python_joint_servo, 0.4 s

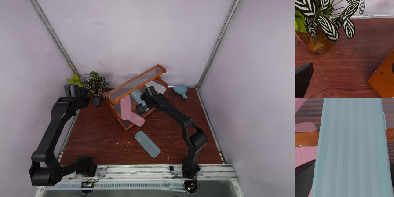R joints 33 102 86 -34 -3 -3, 397 -38 182, 51 39 -77, 61 -79 -1, 70. L joints 0 71 76 -46 0 1, 355 306 298, 76 0 -65, -1 -100 -1, 86. Camera -118 -68 878, 63 2 -77, 1 -100 -1
right.servo_j([0.574, 1.777, 1.496, -0.595, -0.056, -0.057])
right.gripper.move(0.070)
left.servo_j([0.002, 1.240, 1.331, -0.796, -0.001, 0.009])
left.gripper.move(0.086)

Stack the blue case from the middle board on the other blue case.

right.servo_j([0.637, 1.407, 1.122, -0.554, -0.015, -0.016])
right.gripper.move(0.030)
